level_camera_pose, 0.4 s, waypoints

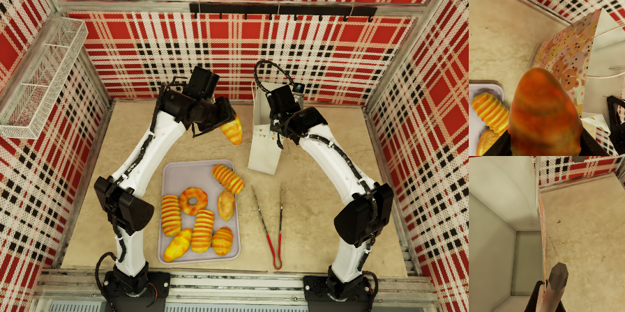R 182 709 573, 21 72 66, 96 0 -30, 2. L -19 669 553, 44 76 47, 84 -54 8, 55. Camera 970, 1 85 53, 100 -1 0
R545677393521572566596500470002 L495667388544576547584446508055

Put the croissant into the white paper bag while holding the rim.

R545677393521572566595500470000 L504643397564546561573440468049
